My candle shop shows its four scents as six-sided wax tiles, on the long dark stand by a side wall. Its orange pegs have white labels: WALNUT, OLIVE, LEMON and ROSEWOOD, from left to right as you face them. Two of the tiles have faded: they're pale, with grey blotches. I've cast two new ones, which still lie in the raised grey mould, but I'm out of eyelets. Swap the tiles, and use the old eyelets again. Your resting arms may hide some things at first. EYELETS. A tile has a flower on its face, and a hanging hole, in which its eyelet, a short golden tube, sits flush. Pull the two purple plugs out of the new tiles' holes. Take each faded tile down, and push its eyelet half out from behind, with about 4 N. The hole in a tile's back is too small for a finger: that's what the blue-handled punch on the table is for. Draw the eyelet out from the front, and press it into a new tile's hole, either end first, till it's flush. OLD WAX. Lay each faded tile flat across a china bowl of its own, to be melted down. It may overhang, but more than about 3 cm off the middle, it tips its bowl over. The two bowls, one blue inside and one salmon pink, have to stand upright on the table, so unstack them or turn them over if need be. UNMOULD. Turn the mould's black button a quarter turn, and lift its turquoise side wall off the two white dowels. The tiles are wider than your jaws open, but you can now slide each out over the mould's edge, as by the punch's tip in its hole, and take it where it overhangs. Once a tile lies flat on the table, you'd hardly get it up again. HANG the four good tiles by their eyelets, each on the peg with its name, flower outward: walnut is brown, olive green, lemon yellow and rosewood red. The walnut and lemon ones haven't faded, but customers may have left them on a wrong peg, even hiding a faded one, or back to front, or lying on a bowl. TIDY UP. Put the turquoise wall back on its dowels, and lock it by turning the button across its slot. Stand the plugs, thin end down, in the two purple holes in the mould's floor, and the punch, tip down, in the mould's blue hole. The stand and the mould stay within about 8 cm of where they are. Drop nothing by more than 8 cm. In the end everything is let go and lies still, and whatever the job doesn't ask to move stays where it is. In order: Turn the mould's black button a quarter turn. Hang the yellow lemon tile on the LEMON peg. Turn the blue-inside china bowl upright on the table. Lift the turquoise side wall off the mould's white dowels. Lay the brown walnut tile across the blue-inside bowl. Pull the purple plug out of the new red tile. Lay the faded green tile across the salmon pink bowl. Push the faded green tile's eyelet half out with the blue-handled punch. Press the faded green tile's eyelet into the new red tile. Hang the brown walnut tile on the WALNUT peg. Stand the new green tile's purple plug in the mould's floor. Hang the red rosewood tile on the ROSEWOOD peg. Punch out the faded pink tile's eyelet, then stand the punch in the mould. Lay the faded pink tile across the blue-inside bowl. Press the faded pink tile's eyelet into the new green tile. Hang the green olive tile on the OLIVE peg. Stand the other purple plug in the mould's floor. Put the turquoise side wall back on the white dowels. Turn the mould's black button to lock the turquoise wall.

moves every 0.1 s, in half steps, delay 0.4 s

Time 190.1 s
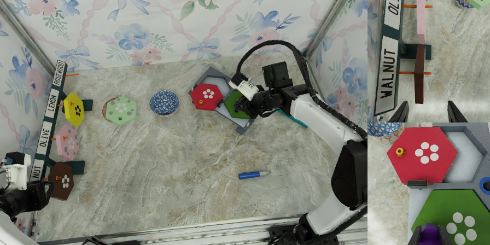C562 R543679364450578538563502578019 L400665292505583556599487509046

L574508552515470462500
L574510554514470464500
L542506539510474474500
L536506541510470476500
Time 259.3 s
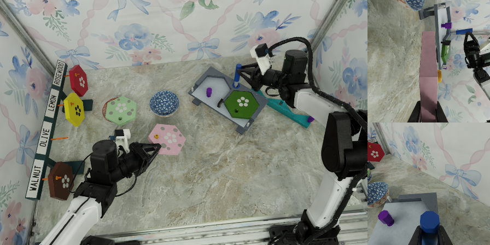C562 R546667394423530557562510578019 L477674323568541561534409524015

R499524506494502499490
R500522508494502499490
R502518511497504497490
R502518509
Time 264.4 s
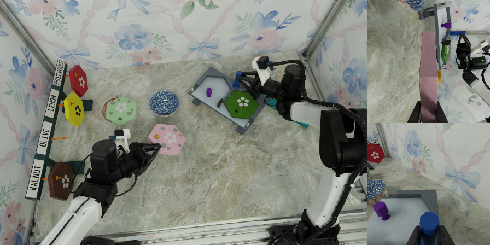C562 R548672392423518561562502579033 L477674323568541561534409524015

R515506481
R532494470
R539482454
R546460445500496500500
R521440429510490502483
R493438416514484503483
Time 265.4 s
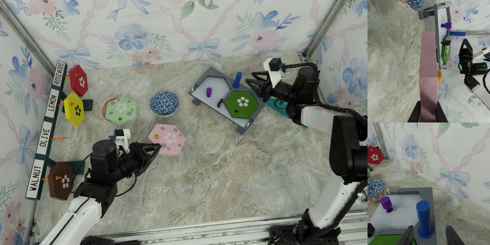C562 R555668386424517563564502577033 L477674323568541561534409524015

R427468427486490497500
R449480445486496497500
R453492454479500493500
R449508455469504491500
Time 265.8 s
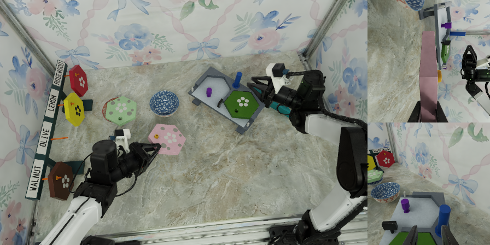C562 R552662376420513559559499581028 L477674323568541561534409524015

R436508450461506489500
R448500457471504491500
R453492462472508489500
R452490466470510489500
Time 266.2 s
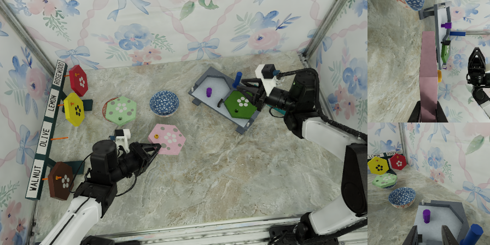C562 R541656369418516555555500583028 L477674323568541561534409524015

R440484459468510488500
R451484462475506492500
R455486463474508490500
R455488463470510489500
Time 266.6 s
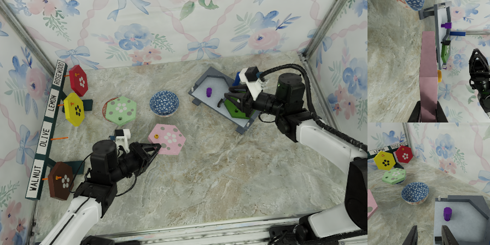C562 R531657363419528552556509582028 L477674323568541561534409524015

R442482458468510486500
R454486461476506490500
R458496461472508489500
R456504461466508486500
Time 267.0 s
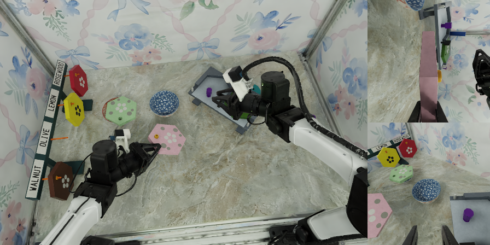C562 R521656358421538549558516580028 L477674323568541561534409524015

R442498458464510486500
R453504462472506489500
R458518461468506486500
R455524463465506484500
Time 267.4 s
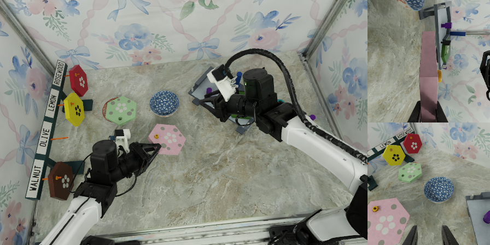C562 R511652352424546545559522577028 L477674323568541561534409524015

R439516461463506481500
R454514461473504485500
R458528459473500485500
R457540463471498483500
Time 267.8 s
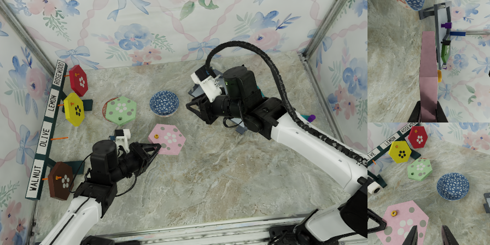C562 R500649347426554540561529574028 L477674323568541561534409524015

R440542466469494483500
R454536467475494484500
R467544464478492487500
R480544471484494488500
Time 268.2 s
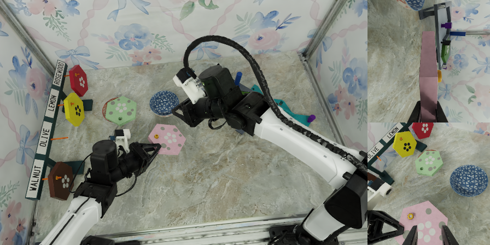C562 R490650342429562533562534570028 L477674323568541561534409524015

R477542476486494491500
R473538475487492493500
R483526477491494496500
R488520481492496498500
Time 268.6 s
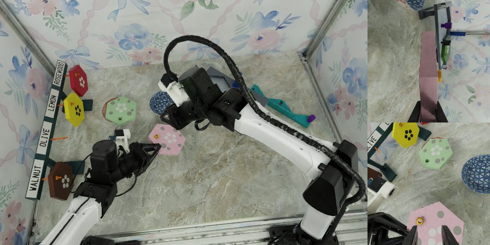C562 R482655339432569524563537569028 L477674323568541561534409524015

R492516482494496499500
R492522482496496499500
R490526481
R490534483494496499500
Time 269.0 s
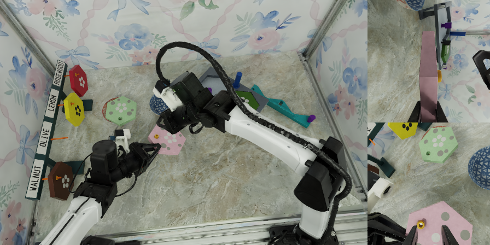C562 R479660338434572520563538568028 L477674323568541561534409524015

R491534484495498497500
R491532486
R495532485495498497500
R499530487495498497500
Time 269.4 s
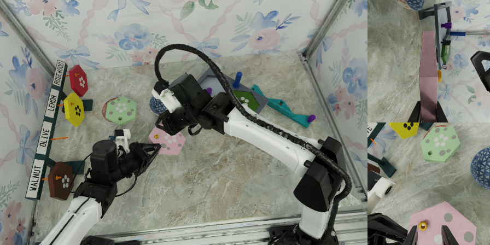C562 R477661337434572520562538569028 L477674323568541561534409524015

R500526490495498497500
R500522490
R500522490
R500522490495498495500
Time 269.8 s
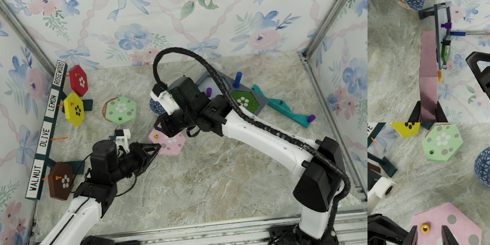C562 R476663336433572520562539569028 L477674323568541561534409524015

R500520490
R500514490
R502508492
R503504495
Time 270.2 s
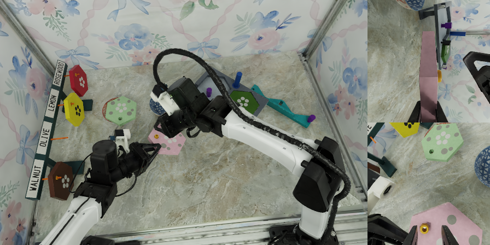C562 R476664336433572520562539569028 L477674323568541561534409524015

R505504497
R503504497
hold
hold
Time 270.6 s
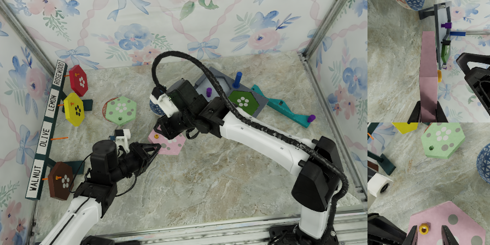C562 R476665335434573518562539569028 L477674323568541561534409524015

hold
hold
R495504495501500502500
R492510490
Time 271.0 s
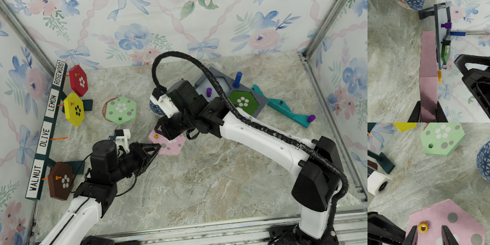C562 R476666335435574518562539568028 L477674323568541561534409524015

R487510487501500504500
R482498490504500507500
R482488498506502510500
R485488503506502510500
R487488505506504510500
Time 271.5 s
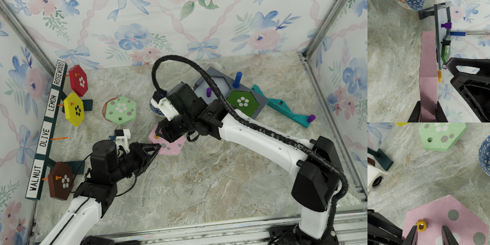C562 R477669333436575516562539568028 L477674323568541561534409524015

R488488506506502508500
R489490504507502506500
R489488504507502506500 L501496502
R491488502505502505500 L501496502
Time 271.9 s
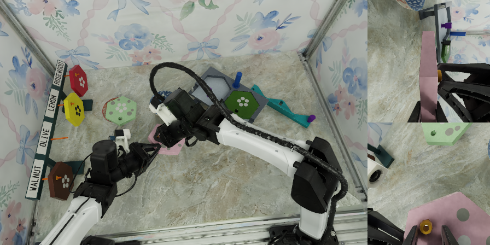C562 R475672331435575515562540568028 L477674323568541561534409524015

R493488503505502503500 L501496502
R495490503 L502496500
R495488503 L502496500
R495488503 L502496500
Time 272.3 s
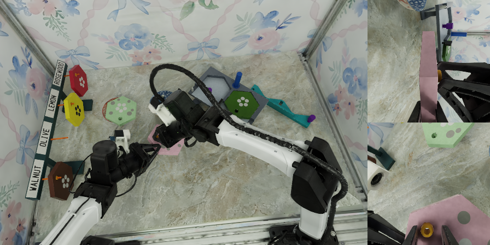C562 R474672331434573516561541568028 L476675323568542561534409524015

R497490503 L502496500
R499490504 L502496500
R499492504 L502496500
R501492502 L502496500
R500492502 L501496502
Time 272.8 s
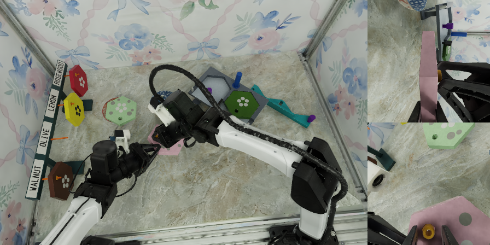C562 R474672331434573517561540568028 L476675323568542561534409524015

R502492500 L501496502
R502494500
R500494500 L500496502
R500494500 L500496502
R502494500 L500496502
R502494500 L500496502
R500494500 L500496502
R500494500
R500496500
hold
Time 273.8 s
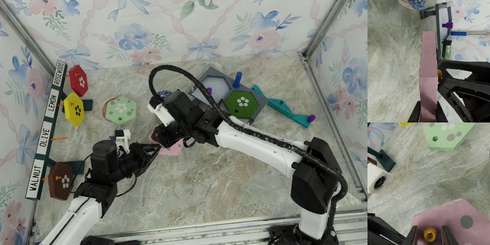C562 R473672331433573517561540568028 L477675323568541560534409524015

hold
hold
hold
hold
R500500500500500500472
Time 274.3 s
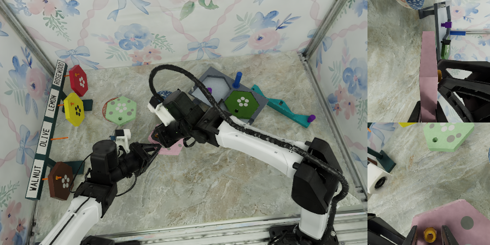C562 R473671332433572518561540568028 L477674323569541560533409524015

R500500500500500500472
R500500500500500500489
R500500498500500500489
R500500500500500500489
hold
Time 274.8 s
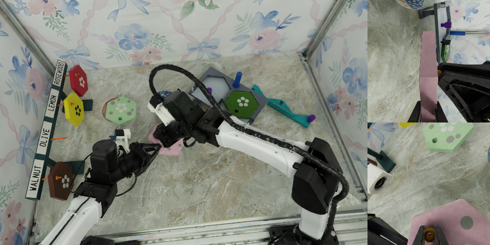C562 R473671332433572518562540568012 L477674323569541560533409524015

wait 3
R499490504501500502490 L497512497495498503490
R498478508503500505490 L494524492489496504490
R497468512506502508490 L492534490485496505490
R498458518508502510490 L489544487481494504490
R498454518508502510490 L489548485483494504490
R500450518508502510490 L487550485483494504490
R500444516508502510490 L488552483483496504490
R502438517508502510490 L486554482483496504490
R504432519508502510490 L486556482481496504490
R506430520508500510490 L486558482480494506490
R506432518508500510490 L488558481480494506490
R510450511503498505490 L493550478483498504490
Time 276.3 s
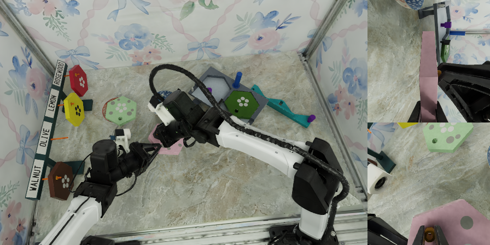C562 R473671332433572519562540568012 L477674323569540560533409523015

R513472505499496498490 L495544478485498503490
R516484502493496494490 L497542479485498503490
R516488502494496492490 L496536483487498503490
R512492503495496495490 L498522489491500502490
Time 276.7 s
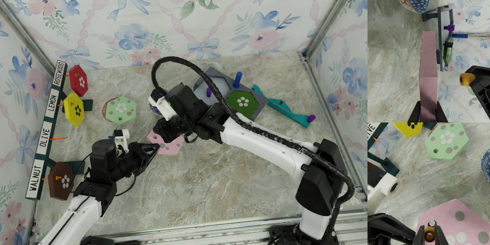C562 R474664333431570521561540568012 L475676324567542561534409526015

R507496504 L501508496
R503500505 L502504499
R501500506
R498496508
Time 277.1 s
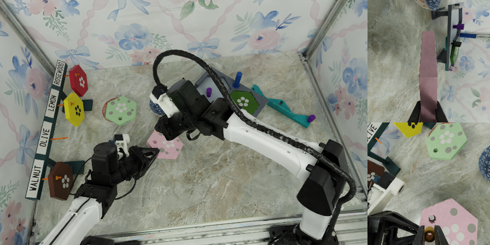C562 R476661333433571519562540568012 L475680321566547559535412531015

R498496510
R498498510
R499506506
R498512501
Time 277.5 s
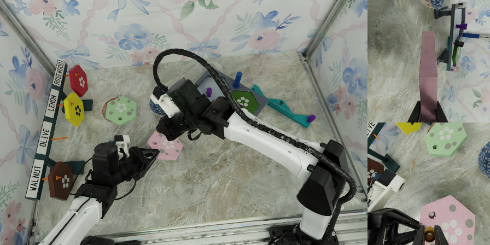C562 R477661332434573518562540567012 L475681321566548558535412532015

R498514500
R498512500
R498510500
R498504500
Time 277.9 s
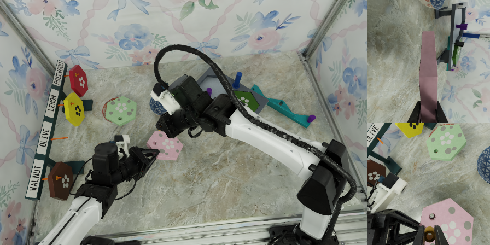C562 R477659334432571518561540568012 L475681321566548558535412532015

hold
hold
hold
R528502513499508494490 L505492515505490497490
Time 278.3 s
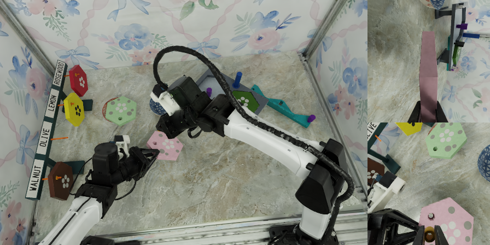C562 R477660334433572517561540568012 L475681321566548558535412532015

R555506527499516487490 L510486529509480498490
R578510537500524482490 L511480542513472497490
R595508541501528478490 L509476551515466495490
R601504536502530476490 L501476560517460496490
R604500530502530476490 L498476563518458494490
R606498529502530474490 L496474563518456494490
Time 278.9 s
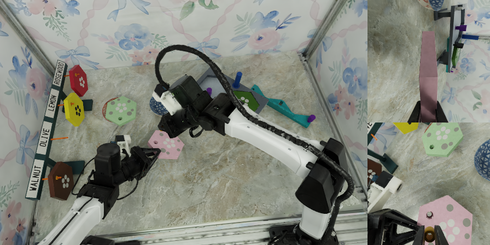C562 R480662335436574518564539566012 L476681322564547561534412532015

R609500527500530473490 L494470562520456492490
R609502527500532473490 L494466562522456493490
R609500527500532473490 L493462564523454491490
R609496527502532474490 L492458568525454489490
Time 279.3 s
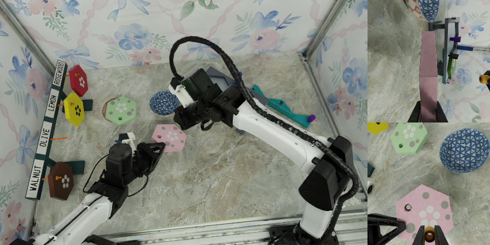C562 R492664343447581526576532557012 L479681328556544570531410532015

R607492527502532476490 L494452570527454488490
R606488529503532476490 L493444572529454488490
R606484531503532476490 L496440571530452486490
R604482530503532476490 L494440568530454486490
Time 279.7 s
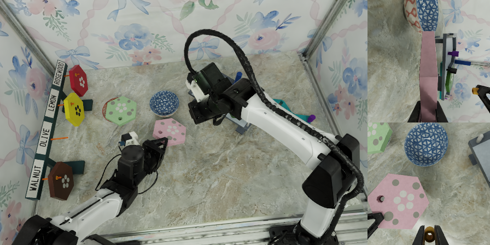C562 R506667349462587530586522546012 L481684333544541580526409532015

R603484532503532476490 L493446566528454486490
R603492532502532474490 L490452561526452487490
R604502530500532471490 L490454559526452487490
R591524525500526475490 L494454562528448486490
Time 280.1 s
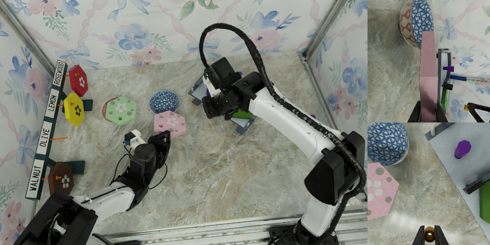C562 R520669354476591534594512533012 L482683341531535589521407529015

R578546518499522479490 L492458568528444486490
R559564510498514483490 L492460570528440486490
R544574506497510487490 L489462567528440486490
R527550506500506492490 L486470560528440486490
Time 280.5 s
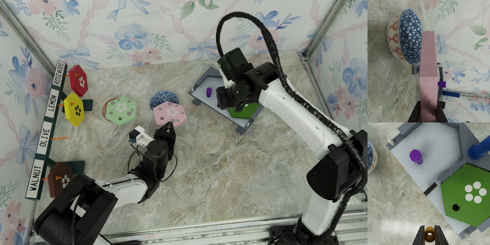C562 R533667361490592538598503520012 L484682349516527595515404524015

R517526506503504495490 L486478552526442487490
R513512505503502495490 L483486537521452488490
R514510501501502494490 L481496520514464491490
R517510498499502494490 L480502508510474494490
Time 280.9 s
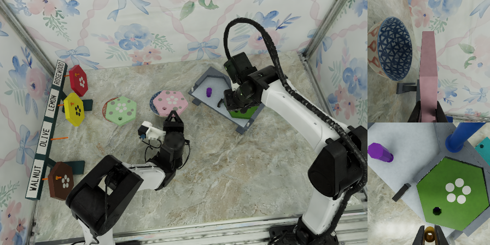C562 R541675362497593536599497514012 L487680360495516599508402516015

R517512496499504494490 L485506503507482496490
R515510495499504494490 L491510504505486497490
R511504496 L495510503505488497490
R504496499 L497508505503490497490
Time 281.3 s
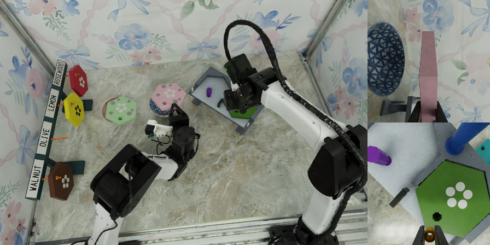C562 R541676363497593537599498514012 L486680366477508597502400508015

R502496499 L497510503503490497490
R500496498 L497508503502492499490
R500496498 L497504503502492499490
R499496498 L499500504502492499490
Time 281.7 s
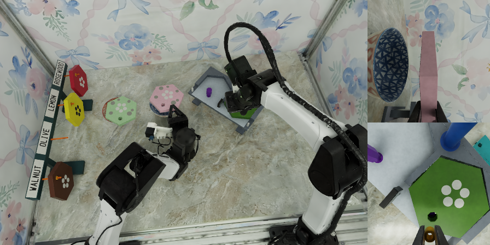C562 R543678363500593537599495513012 L485683366473506596501400507015

R499496498 L499496504502492499490
R499496498 L500496502502494499490
R500496498 L498498501500494500490
R500496498
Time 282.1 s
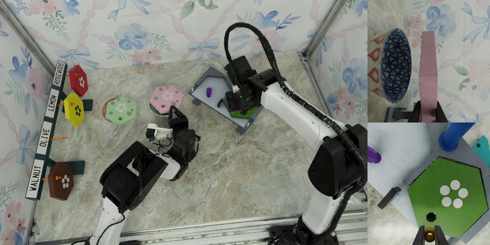C562 R543678363501593537599494513012 L485685366472506596500400506015

R500496500
R498494500 L500504500
R498494500 L500508500
R498494500 L500508500
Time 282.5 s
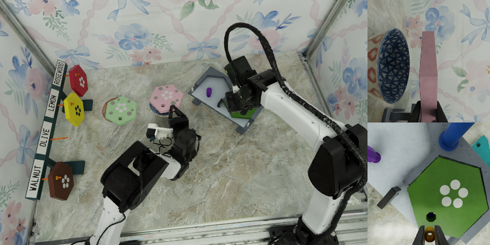C562 R543678363501593537599494513012 L485684366471505596499400505015

R500494500 L500506500
R500496500
hold
hold
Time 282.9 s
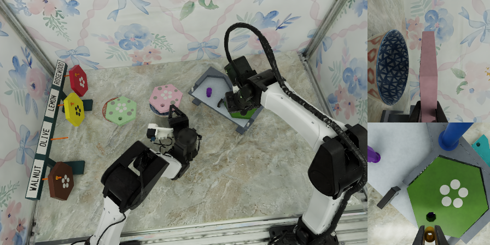C562 R543678363501593537599494512012 L485684366469505595499400505015

hold
hold
hold
R500508500502498500490 L499512504
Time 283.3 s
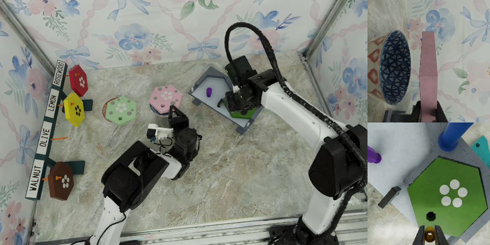C562 R543678363500593537599495512012 L485684366469505595500400506015

R502516500 L499526506
R501514502 L499524506
R499514506506498501490 L499524506
R498514510508498502490 L501514506505500495490
R498514508508498502490 L501504506508502494490
R497512512508498502490 L501506506505502495490
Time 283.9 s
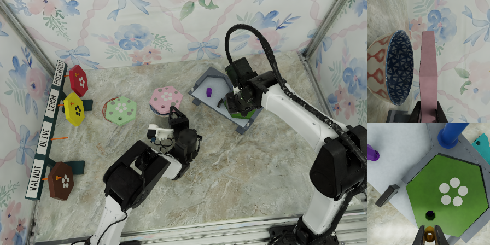C562 R544679362501593537599494512012 L485687366469506595501400507015

R499510512510498502490 L499506504505502495490
R499510512510498502490 L499506504505500495490
R500504510508498502490 L499510504505500495490
R499500514506498501490 L499510504505500495490
